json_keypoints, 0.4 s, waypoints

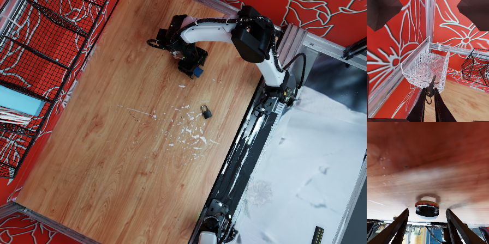R 322 -247 16, -38 12 -92, -21 -98 -4, 69. L 439 481 470, 87 33 -36, 35 -94 0, 18. Camera 251 39 872, 3 -7 -100, -90 -43 0
{"right": {"points": [367.7, -261.0, 125.5, 330.7, -203.8, 17.3, 312.5, -290.4, 14.0]}, "left": {"points": [333.8, 441.5, 513.7, 445.2, 463.3, 470.4, 431.9, 498.6, 470.4]}}

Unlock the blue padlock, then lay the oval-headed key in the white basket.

{"right": {"points": [366.6, -261.3, 153.8, 334.2, -204.0, 43.9, 316.6, -291.8, 39.9]}, "left": {"points": [382.7, 446.4, 495.5, 490.6, 477.6, 452.0, 483.3, 496.2, 452.0]}}
